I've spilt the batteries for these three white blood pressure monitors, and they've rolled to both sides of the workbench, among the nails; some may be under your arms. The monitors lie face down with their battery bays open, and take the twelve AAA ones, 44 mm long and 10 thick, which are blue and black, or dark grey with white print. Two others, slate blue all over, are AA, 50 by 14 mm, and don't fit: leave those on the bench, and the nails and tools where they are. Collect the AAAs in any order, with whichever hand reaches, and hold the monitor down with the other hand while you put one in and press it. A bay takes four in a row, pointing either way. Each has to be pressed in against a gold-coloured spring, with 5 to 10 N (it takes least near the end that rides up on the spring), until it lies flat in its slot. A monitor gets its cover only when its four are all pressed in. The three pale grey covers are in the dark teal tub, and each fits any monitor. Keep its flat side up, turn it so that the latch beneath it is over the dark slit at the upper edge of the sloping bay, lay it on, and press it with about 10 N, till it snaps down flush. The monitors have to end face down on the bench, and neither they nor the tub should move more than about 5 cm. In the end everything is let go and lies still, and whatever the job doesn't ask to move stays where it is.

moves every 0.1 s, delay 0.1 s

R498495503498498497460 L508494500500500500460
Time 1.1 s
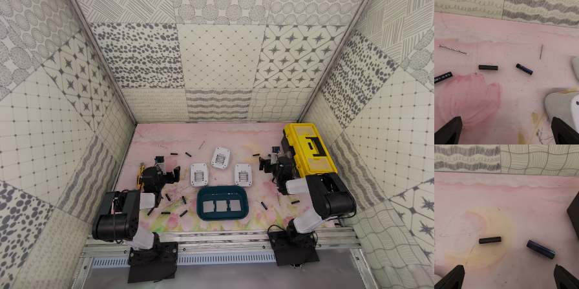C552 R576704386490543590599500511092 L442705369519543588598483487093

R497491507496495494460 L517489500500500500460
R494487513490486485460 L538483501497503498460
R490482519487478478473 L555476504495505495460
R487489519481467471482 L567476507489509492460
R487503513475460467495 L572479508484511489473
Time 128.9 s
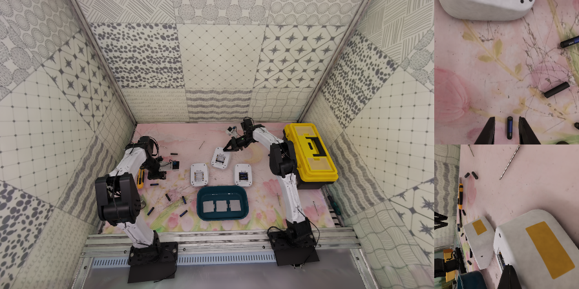C552 R515709400418555488550581532000 L434703354527596506511503401026

R503509500499502497500 L456514506511506496500
R503509500499501497500 L466516509509507497500
R504509500499501497500 L482515511507507497500
R504509500499502497500 L493512513506506497500
R503509500498502497500 L499508513505505497500
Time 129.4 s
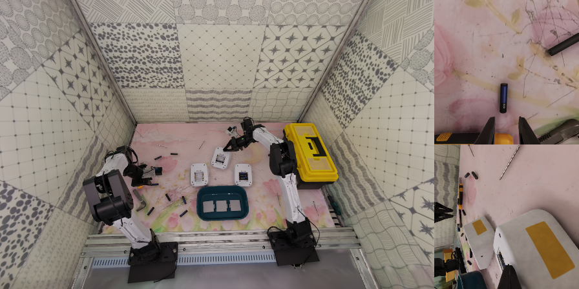C552 R515709400418555488550581532000 L418710350530595507511504401026

R503509500499501497500 L501505513504503497500
R503509500499501497500 L500502513505502498500
R504509500499502497500 L500499513506501498500
R504509500498502497500 L499497514506501498500
R504509500498501497500 L499496513506501498500
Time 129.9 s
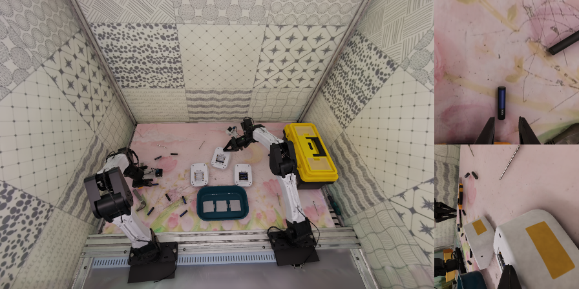C552 R515709400418555488550581532000 L418713349532595505509502400026

R503509500499501497500 L499496514506501498500
R503509500499501497500 L499496514506501499500
R504509500499502497500 L499496513505501499500
R504509500499502497500 L498496511505501500500
R503509500499501497500 L498496508503501500500
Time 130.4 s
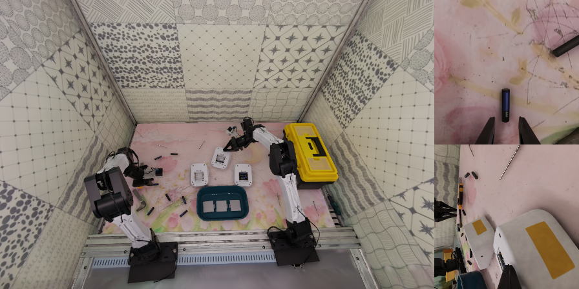C552 R515709400418555488550581532000 L419713351533594507508505400026

R503509500499502497500 L498498504
R503509500499502497500 L499498502
R504509500499502497500
R504509500499502497500
R503509500499502497500 L500501498
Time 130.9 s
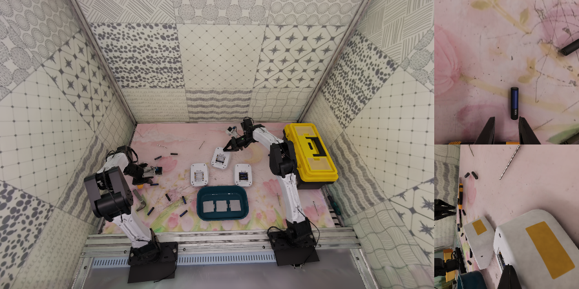C552 R515709400418555488550581532000 L418713353533594509507507401026

R503509500499501497500 L500501498
R503509500498501497500 L500501498
R504509500499502497500
R504509500499502497500
R503509500499502497500
R503509500499502497500
R504509500499502497500 L498509499498499501500
R504509500499502497500 L496518500497499501500
R503509500499502497500 L497524498495499500500
R503509500499501497500 L498525496494500500500
R504509500499502497500 L499522495494500500500
R504509500499502497500 L499519495495500500500
R504509500499502497500 L499516496495500501500
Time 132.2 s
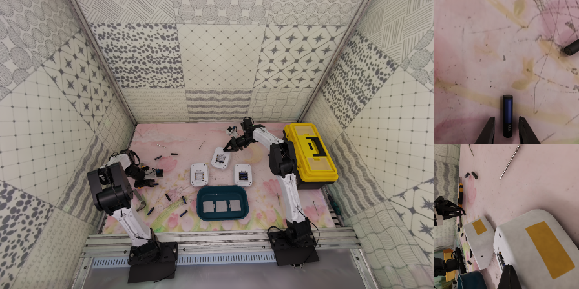C552 R515709400418555488550581532000 L419720352536593502508499400026

R504509500499502497500 L499514496496500501500
R503510500498502497500 L498510498498500501495
R503509500499502497500 L499509498498500502495
R503509500499501497500 L498509497498500502476
R503509500499501497500 L499509495497500502478
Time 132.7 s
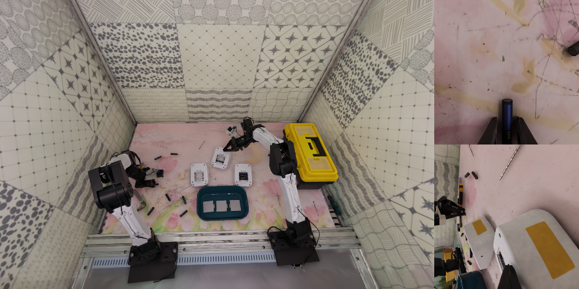C552 R515709400418555488550581532000 L419722352538593501508497400016

R503509500499502497500 L499509495497500502491
R504509500499502497500 L499509495497500502491
R503509500499502497500 L499509495497500502491
R504509500499502497500 L497499498501500503491
R503509500499502497500 L496489502504500504491
R503509500499501497500 L505478505505500504491
R504509500499502497500 L513467507505501504491
R504509500499502497500 L535458515508503504491
R503509500499502497500 L557452521511505503491
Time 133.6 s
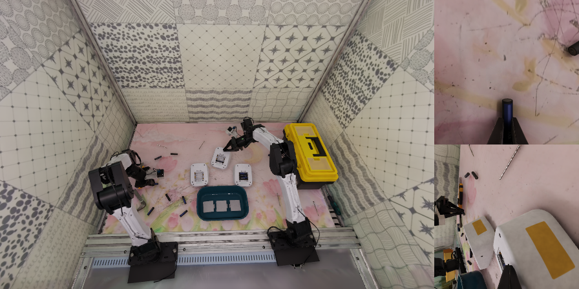C552 R515709400418555488550581532000 L420720352534594501507499400009

R503509500499502497500 L572452526513506503491
R504509500499502497500 L576456527514505502491
R504509500499502497500 L574460529516504502491
R503509500499502497500 L572461533518503503491
R504509500499502497500 L572458540520503503491
